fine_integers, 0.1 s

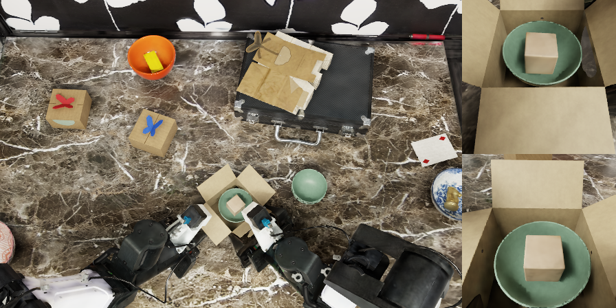R 250 -16 23, 70 60 -38, 65 -76 0, 83. L 227 76 26, 52 -63 -58, -76 -65 1, 8. Camera -1 -3 939, 40 2 -92, 1 -100 -2
25050,-1619,2259,-21797,-8123,-14697,8298,22673,7557,2571,22608,-10430,11575,795

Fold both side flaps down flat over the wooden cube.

25007,-1624,2313,-21773,-8107,-14720,7968,23654,6738,5423,23178,-10286,10567,712
